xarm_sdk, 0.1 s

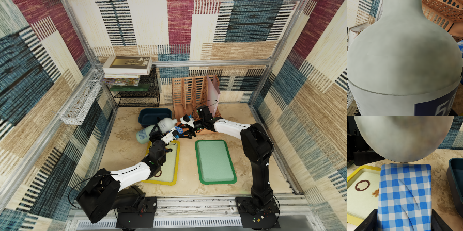R 354 82 159, -16 94 -30, 99 16 0, 59. L 330 194 217, 99 10 -5, 0 -44 -90, 66. Camera -160 91 882, 66 3 -75, 1 -100 -3
right.set_servo_cartesian([353.9, 82.3, 159.4, -179.3, -72.5, 98.7])
right.set_gripper_position(550)
left.set_servo_cartesian([330.2, 194.3, 216.6, -92.9, -25.7, -83.0])
left.set_gripper_position(614)

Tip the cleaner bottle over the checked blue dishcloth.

right.set_servo_cartesian([353.9, 82.4, 159.2, -179.3, -72.5, 98.9])
right.set_gripper_position(172)
left.set_servo_cartesian([328.4, 203.6, 252.7, -90.4, -12.4, -83.3])
left.set_gripper_position(240)
